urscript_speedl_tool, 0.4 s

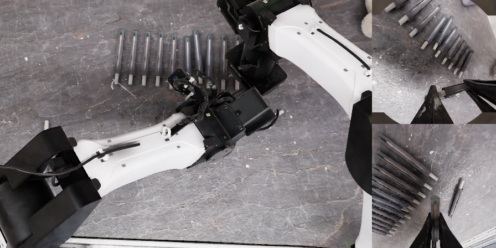R 128 761 349, 2 100 1, 58 0 -81, 13. L 62 775 299, 7 82 56, 73 -42 53, 0. Camera 838, 0 94 33, 100 0 0

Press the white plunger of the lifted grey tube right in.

speedl(in_tool([0.009, -0.005, 0.000, 0.00, 0.00, -0.07]), a=5) # right
rq_move(255) # right
speedl(in_tool([0.049, -0.142, -0.052, 0.07, -0.06, 0.41]), a=5) # left
rq_move(255) # left
